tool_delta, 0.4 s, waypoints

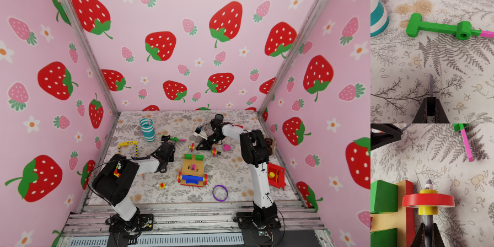R 95 830 531, -76 63 -16, 21 47 86, 10. L -107 826 490, -1 72 69, 100 -1 3, 10. Camera 863, 1 74 67, 100 -1 0

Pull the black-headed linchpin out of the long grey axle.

R495502502499498501490 L486500515499500500490
